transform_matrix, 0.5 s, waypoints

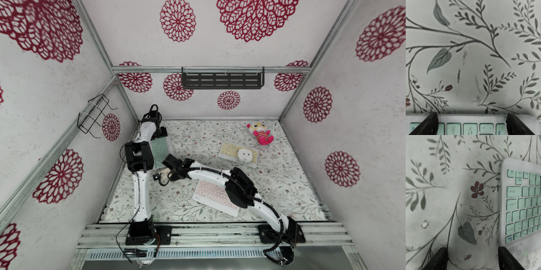R 308 243 26, 34 46 -82, 82 27 50, 50. L 580 363 21, 35 11 -93, 32 -95 1, 70. Camera -57 60 798, 64 -1 -77, -1 -100 0
right matrix: -0.453 0.823 0.343 0.308 0.845 0.274 0.460 0.243 0.284 0.498 -0.819 0.026; gripper: 0.050
left matrix: 0.881 0.321 0.348 0.580 0.301 -0.947 0.112 0.363 0.365 0.007 -0.931 0.021; gripper: 0.070

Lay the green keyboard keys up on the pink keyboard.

right matrix: -0.453 0.823 0.343 0.308 0.845 0.274 0.460 0.243 0.285 0.498 -0.819 0.026
left matrix: 0.861 0.322 0.394 0.593 0.293 -0.947 0.134 0.368 0.417 0.000 -0.909 0.012; gripper: 0.069
